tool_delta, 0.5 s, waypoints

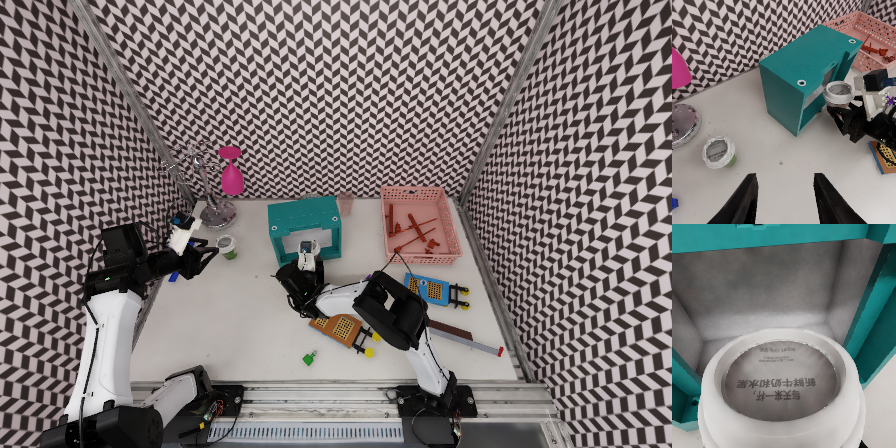R -96 783 505, 0 34 94, 100 1 -1, 51. L -331 591 415, 49 50 71, 82 0 -57, 38. Camera 878, -1 77 64, 100 1 0

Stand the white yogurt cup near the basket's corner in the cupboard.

R511514534494519502498 L500500500500500500501
